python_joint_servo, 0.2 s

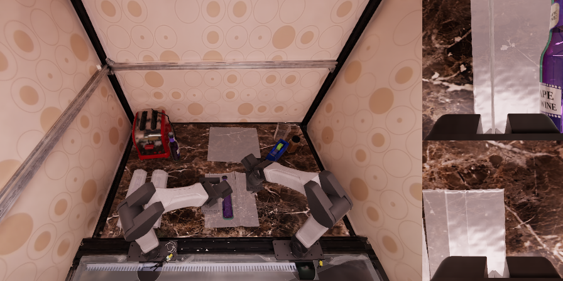R joints 32 97 57 -37 7 33, 250 -144 15, 25 1 -97, -2 -100 -2, 0. L joints -59 95 55 -41 -13 -58, 150 63 16, 27 -1 -96, 0 -100 1, 3. Camera -125 62 876, 64 -1 -77, -1 -100 0
right.servo_j([0.560, 1.700, 0.995, -0.647, 0.119, 0.573])
right.gripper.move(0.000)
left.servo_j([-1.024, 1.663, 0.957, -0.713, -0.227, -1.005])
left.gripper.move(0.003)

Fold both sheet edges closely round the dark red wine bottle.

right.servo_j([0.518, 1.668, 0.950, -0.646, 0.125, 0.510])
left.servo_j([-1.026, 1.687, 0.962, -0.711, -0.211, -1.010])
left.gripper.move(0.000)
